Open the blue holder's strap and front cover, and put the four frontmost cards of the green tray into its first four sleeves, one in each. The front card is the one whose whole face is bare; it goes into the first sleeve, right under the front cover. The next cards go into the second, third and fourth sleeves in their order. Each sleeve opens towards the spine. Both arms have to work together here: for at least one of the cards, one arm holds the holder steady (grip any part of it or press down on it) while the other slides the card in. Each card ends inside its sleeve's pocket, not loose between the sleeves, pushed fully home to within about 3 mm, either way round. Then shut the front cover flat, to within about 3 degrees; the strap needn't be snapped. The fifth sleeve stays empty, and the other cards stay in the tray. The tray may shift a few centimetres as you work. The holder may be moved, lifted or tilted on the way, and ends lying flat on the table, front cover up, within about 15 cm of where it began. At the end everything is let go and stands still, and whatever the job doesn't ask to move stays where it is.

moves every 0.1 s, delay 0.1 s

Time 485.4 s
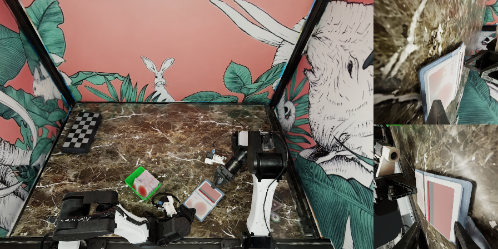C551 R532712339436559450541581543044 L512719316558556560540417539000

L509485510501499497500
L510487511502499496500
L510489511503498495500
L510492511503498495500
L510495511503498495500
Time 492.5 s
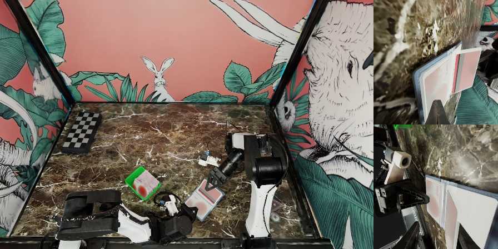C551 R525709336436559451541581543044 L514719317559553561537415538000

L501507505
L501507505
L501507505
R499497496504499496500 L500497505
R496493491507499494500 L499487506
R494492488510499491500 L491478508496500504514
R492495488512499489500 L482470510494499507508
R492501491513500487500 L473466513491498509512
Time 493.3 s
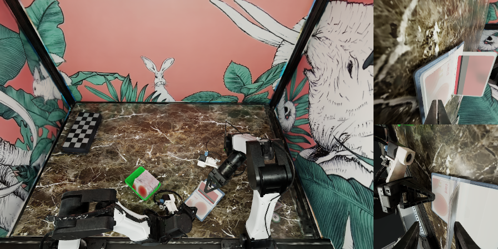C551 R523704331439565455545575549044 L511718317555561556545421542009

R492505494514501485500 L469463516489497508505
R494508500513501487500 L482457516492496500505
R493510502514502486500 L487450517492496497510
R493512503516503485500 L491446518492496496510
R494511503515502486500 L498445520495496493506
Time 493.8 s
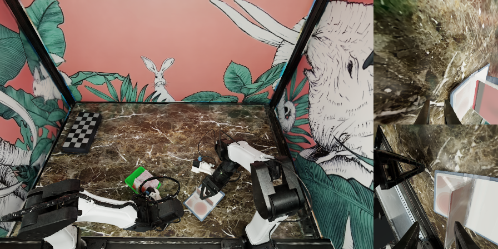C551 R519703324451579464554560558044 L491718319533585541564448557023

R493510506517503486500 L498441523495496493510
R493511508519504485500 L495444522495498495510
R494511508517503486500 L499446523497498494506
R495509511518504486506 L495449524497499495511
R496508515519505486506 L490452525497500496511
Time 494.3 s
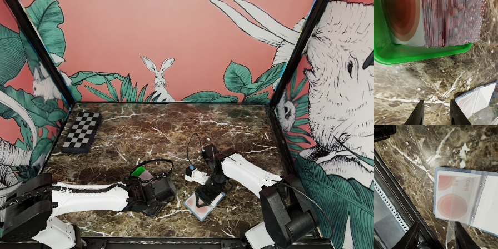C551 R516704320465591477562541568046 L479710321519595525566468568037

R497508514518504487500 L492455526499500495506
R497507514519504487507 L490458528500501496513
R496506516520504487507 L488462528500502496513
R496506515520504487500 L486465531501502497507
R495505516521504488506 L486471533502502497511
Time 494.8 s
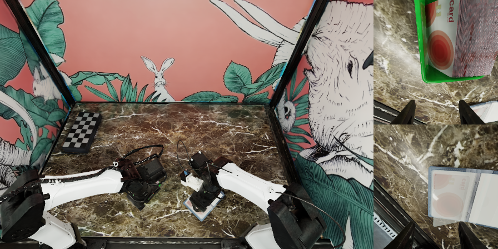C551 R515706318482598492566518573056 L465705324506600506566492575055

R496504517520505488506 L489476532503503497510
R495503516519504490500 L493481532505503497506
R495502517517504492500 L500484532507503496500
R495502517514504496500 L505487532509503495500
R496501517511504498500 L509489534511502494500
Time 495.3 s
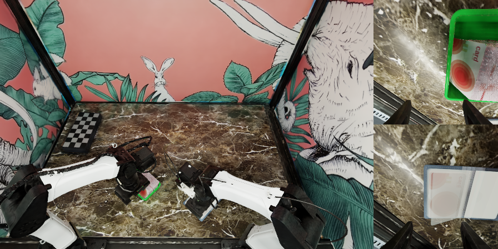C551 R515707318495600505567499574061 L454704325497600492566508574065

R495502516509503500500 L511490535513502493500
R494501515507502501500 L513490536514501493500
R493501514507501501500 L514490536514501493500
R493501512506501501500 L513491536514501493500
R495501509504500501500 L513491537514501493500
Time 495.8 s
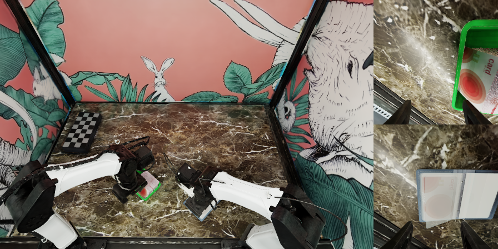C551 R515707321496599511569495572061 L451707325493599486567515573065

R496501505 L513490537515500493500
R498501502 L515489537515500492500
L517487536516501492500
L518487536517501491500
L519486536517501491500
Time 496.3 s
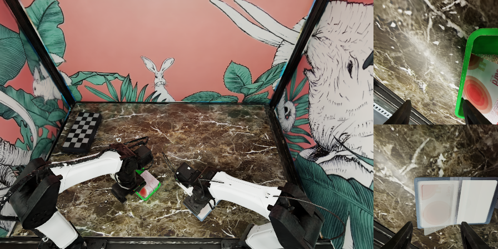C551 R514708322495599513569493572061 L449708325491598484566518573065

L519486536517500491500
L519486536517500491500
L518488534517500492500
L515491529515500493500
L511493522512500494500
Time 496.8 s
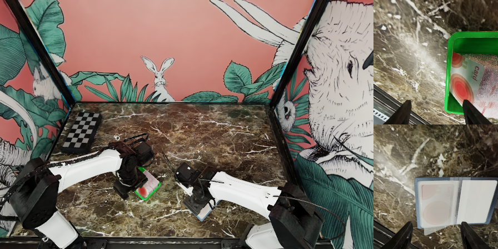C551 R514708322495599513569493572061 L452706330495600491567510573065

L509494516509500495500
L507496511506500497500
L505499506503500498500
L502500502
hold
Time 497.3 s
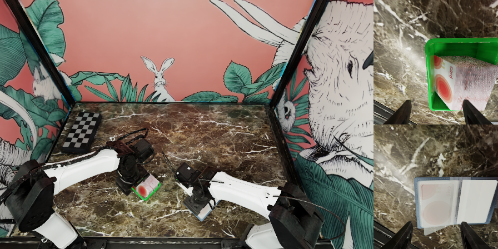C551 R514708322496599513569493572061 L455704335500600500567500574065

L500501498
L499501497
L499501497
L499501498
L499501498
L499501498
L499501498
L499501498
R499501500505501495500 L499504498
R499503499510501490500 L499508498
R498504499514502487500 L499511498
R500503502517504486500 L499514498
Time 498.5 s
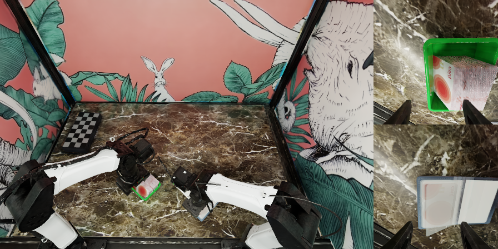C551 R513709320502598518565485575061 L454705334499600500567500574065

R503503507516506489500 L500513500
R503502510515506492500 L501512500
R503500511511506495500 L501511500
R503501509508505498500 L500510499
R502503508506504499500 L499510499
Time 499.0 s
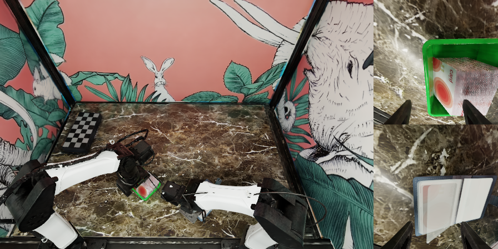C551 R514712320514595529563469571061 L455707335500600501567499574065

R502504507505503500500 L499509499
R501503507504503500500 L499510499
R500500506504503501500 L499510498
R499498506504503501500 L499510498
R500498506504502501500 L498510498497500502500
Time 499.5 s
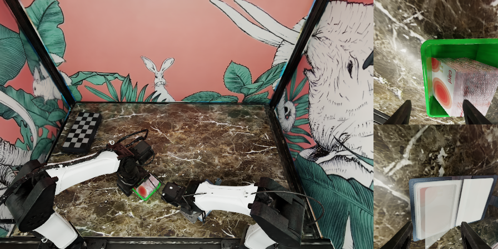C551 R514713320514594530564468570061 L455707335501600501567499574065

R501498506504503500500 L498509498497500502500
R501498505504503500500 L498508498
R500498504503502500500 L499504499
R500498503
R500499502
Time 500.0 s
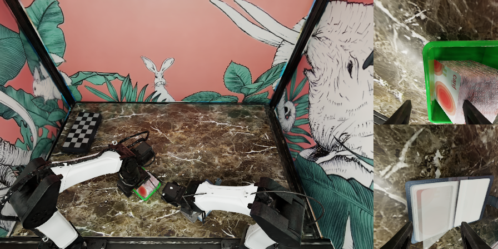C551 R514713322515594532565466568061 L454709334499600499567501574065

hold
hold
hold
hold
R502499503 L501500499500500499460
R505499506 L501500500500500499460
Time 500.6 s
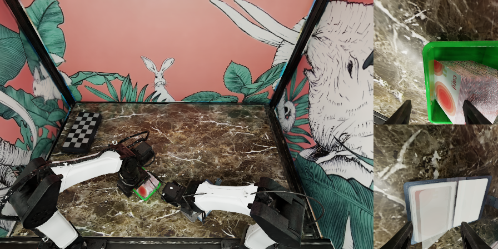C551 R514713322515593533565466568061 L454709334499600499567502574047

R507498508 L500500500500500500460
R509497510 L499500500500500500473
R509493508 L499500500500500500483
R508489507500497501500
R509488508496497504500
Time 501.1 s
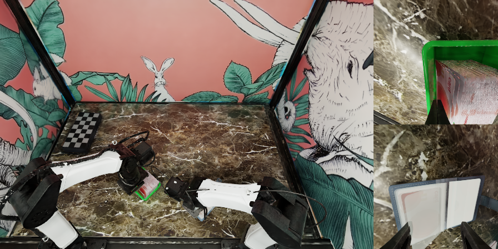C551 R517712326515593533567466566061 L454710334500600498567501574000

R511488509492496507500
R515491512488496509500
R515494512486494511500
R515498514485493512500
R512499513486491513500
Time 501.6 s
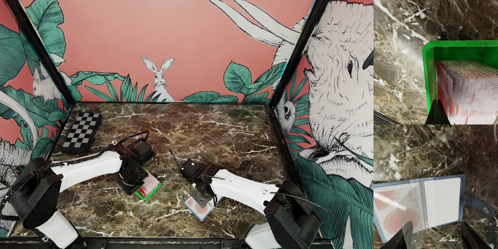C551 R526709333508597523573479565061 L454710334499600498567502574000

R506498512488490514500
R497497507491490511500
R495498506493490509500
R496499506495491508500
R499499506495493507500
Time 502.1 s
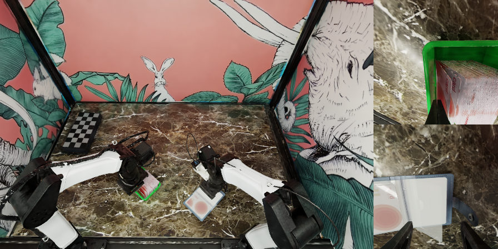C551 R531710337499599513572492569061 L454710334499600498568502574000

R499498507496495507500
R497497507497495506500
R497497506497495506500
R497497506497495506500
R498498506497496506500
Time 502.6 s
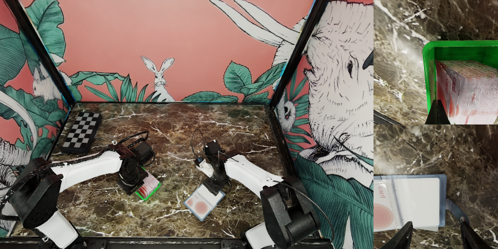C551 R533710340496599510572495570061 L454710334499600498568502574000

R496497503498496505500
R494497501498496505500
R492496500499496505500
R492496500499496505500
R493497500499497504500
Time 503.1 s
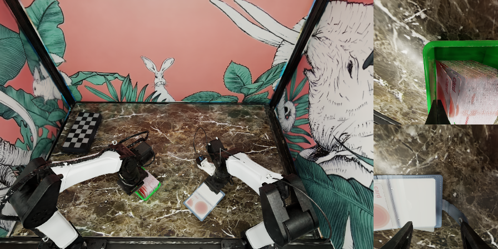C551 R534711341495599509571497570061 L454710334499600498568502574000

R493497500499497504500
R494497500499497504500
R496498500499498503500
R498499499
hold
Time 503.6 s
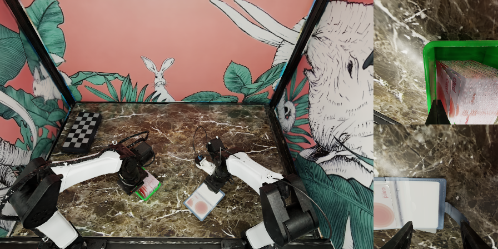C551 R532710341491599509569500572061 L454710334499600498568502574000

hold
hold
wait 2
R499498499497507499500 L501494500
R498496497495514500500 L500488500
R496495495492521500500 L500478500501500499500
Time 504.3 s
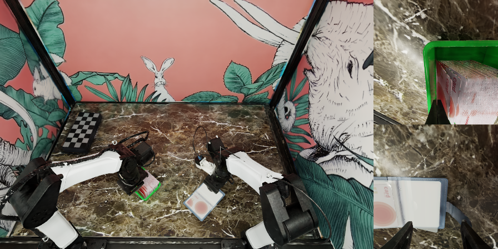C551 R532709341491599507571502570061 L454710334499600498568502574000

R496495492491525500500 L500467500
R496495490489527500500 L501457501503500498500
R495495489489527500500 L501453499503500498500
R494494488489527500500 L507460496505500496500
R493495487488527499500 L513469493506500494500
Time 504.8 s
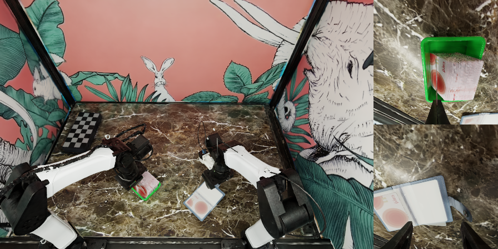C551 R531706341491600499589508545061 L455697336504600504567494574000

R493494487488527499500 L525481491510500491500
R493495487488527499500 L536489491513500488500
R494495486488528499500 L543496494516499485500
R494494486488528499500 L545499498518498483500
R494494486488528499500 L548498502520497481500
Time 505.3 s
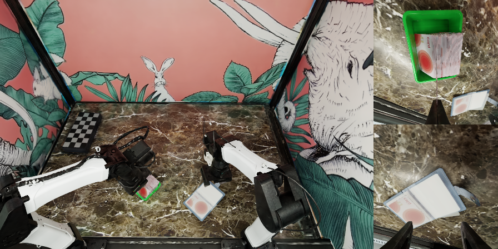C551 R529704339490599490598512514061 L466695331518597517568476569000

R494494487488527499500 L551495504521497480500
R494494487487527499532 L554493506522496478500
R494494487487527499532 L556492507523496477500
R495494488488527499517 L556493507522496477500
R495494488488526499500 L557493507521496477500
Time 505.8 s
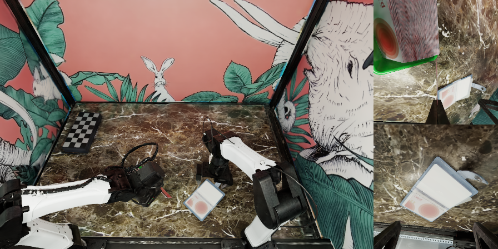C551 R527702336485597482598512483092 L482699328536586537562448559000

R497496490490521499500 L548493509517495481500
R498496491490520499500 L547498507516495482500
R498496491490520499500 L548499505516496482500
R498496491491519498500 L546500503515497483500
R498496491491519498500 L548501501515497482500
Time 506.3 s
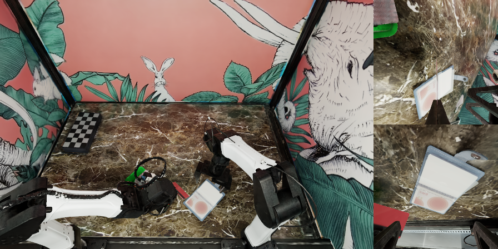C551 R526700334479595477591510460092 L498703327549571551552429548000

R498496491490520498500 L550498502516497481500
R498495492491519499500 L547497501515497481500
R498497492492517499500 L544496500514498482500
R498499492493514498500 L539492501513498483500
R498500492494512498500 L536490501513498484500
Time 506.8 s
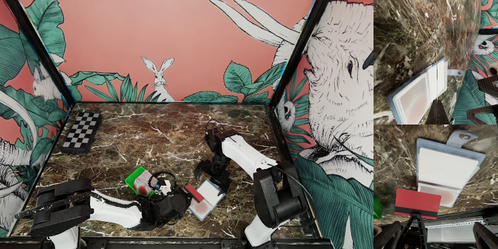C551 R524699333474593475581507442092 L511709327558555560541417537000

R499501492494510498500 L534488500511499486500
R499501492495509498500 L532485500510499486500
R500502492496507498500 L528483500508500488500
R500505491496506498500 L521485499506500490500
R499508490496505499500 L515487498505500493500
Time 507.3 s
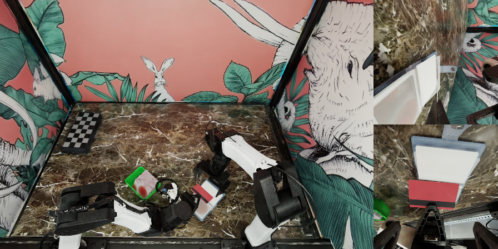C551 R524699333473593474576504435092 L518710327562545565533410530000

R499510490496505499500 L513489498504500495500
R498511490497505499500 L512492497503500496500
R497511491498504499500 L511493497502500497500
R498509492498503498500 L511494497502501497500
R498505494 L509495497502501497500
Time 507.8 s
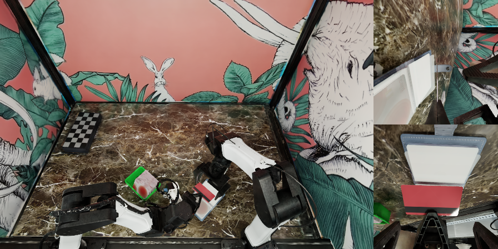C551 R523702331471592473573502432092 L520708327563541566530409529000

R499503494 L505497498
R500503494 L502499500
R500503494 L501498500
R500503493
R500503494
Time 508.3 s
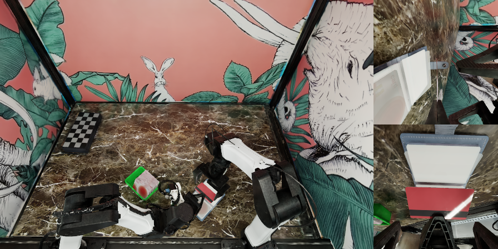C551 R523702331471592473572502431092 L521707327564539566528408527000

R501502495
hold
hold
hold
hold
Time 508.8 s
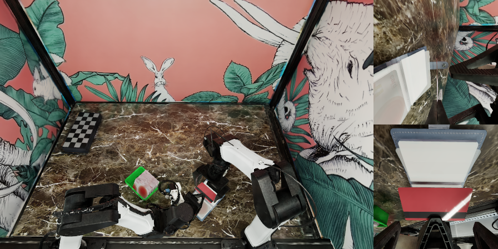C551 R523703329472592471572500431092 L521707327564539566528408527000

hold
hold
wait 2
R499503499
R497505498500500501500
R497505499
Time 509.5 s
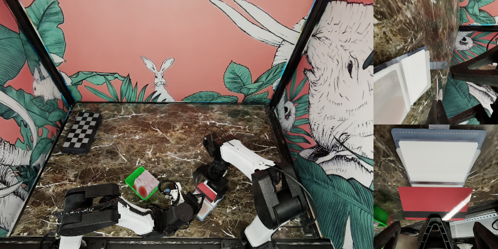C551 R523703329472592471572500431092 L521707327564539566528408527000

R496505500
R494505500
R494504499
R495504500
R497505501
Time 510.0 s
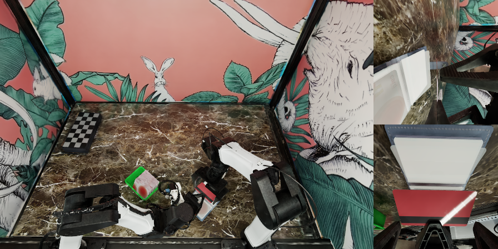C551 R522705328473592472573501431092 L521707327564539566528408527000

R498504501
R498504500
R498503501
R498503500
R498502500
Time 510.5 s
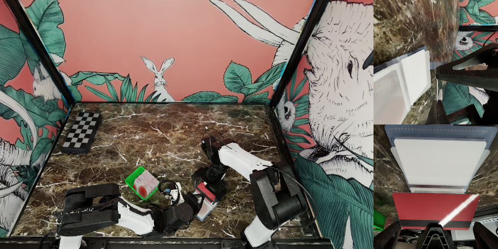C551 R521706329472592473572502431092 L521707327564539566528408527000

R498502500
R498502500
R498501500
R498501500
R498501499
R499501499
R499501500
hold
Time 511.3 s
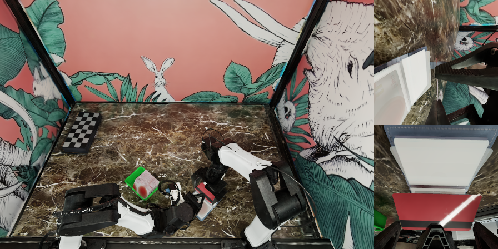C551 R521706328471592472572501431092 L521707327564539566528408527000

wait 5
R500500501
hold
R500501501
hold
hold
hold
hold
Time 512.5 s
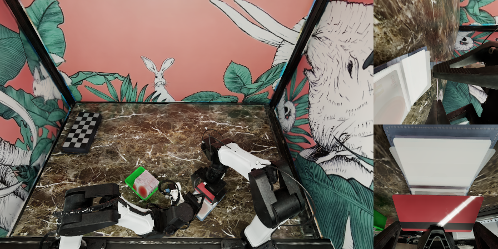C551 R521707329471592472572501431092 L521707327564539566528408527000

R500500500500500500488
R501500500500500500488
R501500499500500500493
R500500500
hold
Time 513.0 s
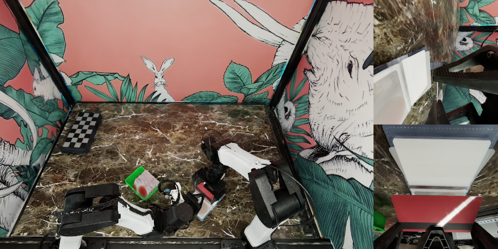C551 R521707328471592472572501431085 L521707327564539566528408527000

hold
R500500500500500501506
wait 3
L501500500500500500514
L501500500500500500508
L501500500500500500505
hold
R502500499
R502500499
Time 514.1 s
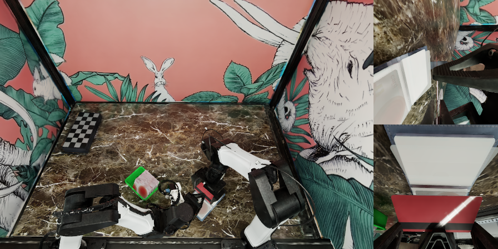C551 R520707328470591472572502431085 L521707326564539566529408527007

hold
L498499499500499500505
L497498497500499500505
R501501499500500498500 L491498491499499501500
R500502498501500498500 L485497485498499502500
R497509495504500494500 L479505480494499505495
R496514493508501491500 L476512480491498508495
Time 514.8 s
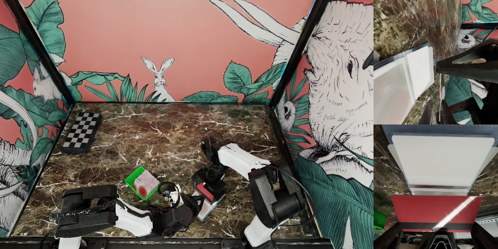C551 R521708327471591471572501431085 L519707322565542564531409529008

R494511496508501492500 L480514486492497508500
R494510501509503492500 L482522491493497508496
R495511505510504493500 L484525494494497507500
R495512502509503493500 L486524495495498506500
R496510503507503495500 L489525496496499505500
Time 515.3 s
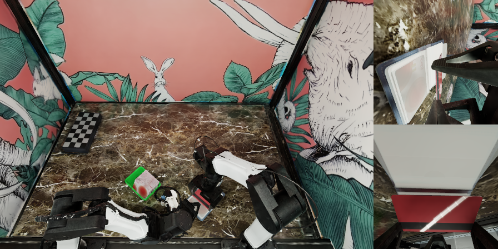C551 R519713323480595476574498433085 L516711319561551561536414536000

R496508506506504497500 L491526497497499504500
R497507506505503498500 L492527497498499504500
R497507504504503498500 L493523498498499503500
R497504504503502499500 L495519498
R498503504503502499500 L495517499
